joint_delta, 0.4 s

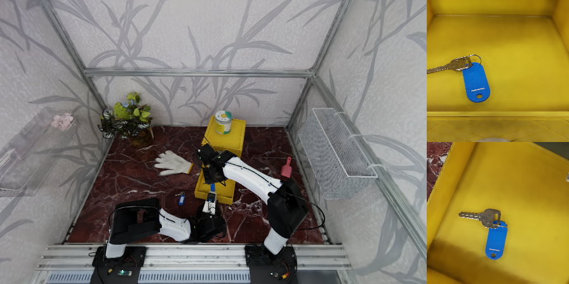R joints 43 96 78 -55 9 27, 294 -77 130, 31 7 -95, 24 -97 0, 36. L joints -78 117 50 21 -58 -39, 215 -70 39, 89 -22 -39, -23 -97 0, 36. Camera -122 -65 887, 64 -1 -77, 0 -100 1

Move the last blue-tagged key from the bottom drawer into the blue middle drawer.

R495567419630493517499 L500499500499500500464
